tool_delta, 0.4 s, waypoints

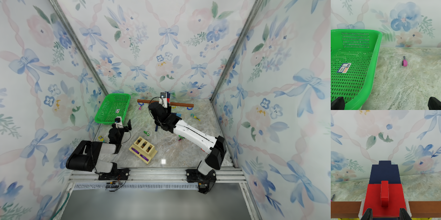R -6 531 492, 12 24 96, 99 0 -13, 30. L -343 755 489, -2 13 99, 100 -1 2, 93. Camera 898, 0 78 63, 100 0 0

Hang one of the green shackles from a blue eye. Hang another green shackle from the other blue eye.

R438560466506483480513 L484532499476466552483
